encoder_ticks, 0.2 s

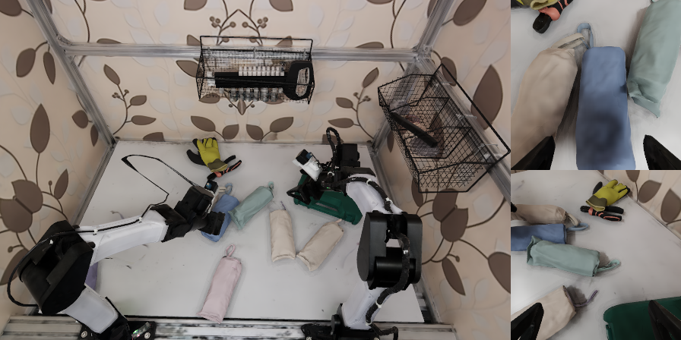R joints -2 100 73 -30 -46 -46, 417 -196 156, 40 71 -58, 87 -50 -2, 97. L joints -39 91 53 -17 -12 -14, 329 82 84, 57 -21 -80, -36 -93 -1, 79. Camera -142 -67 885, 64 1 -77, 2 -100 0
2028,3184,2879,1707,1529,1520,97,1601,3087,2652,1856,1909,1893,79

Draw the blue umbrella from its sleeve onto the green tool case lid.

2028,3184,2879,1707,1529,1520,97,1600,3120,2632,1910,1908,1894,78
